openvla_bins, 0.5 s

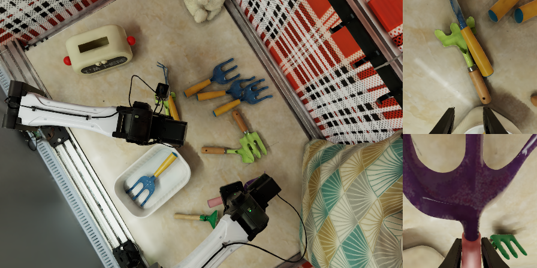R 93 198 797, -5 10 99, 30 95 -8, 21. L -129 -34 782, 4 -12 99, 97 26 -1, 31. Camera 892, 0 -6 -100

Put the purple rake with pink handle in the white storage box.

97 126 101 132 133 115 0 135 81 131 135 127 91 107
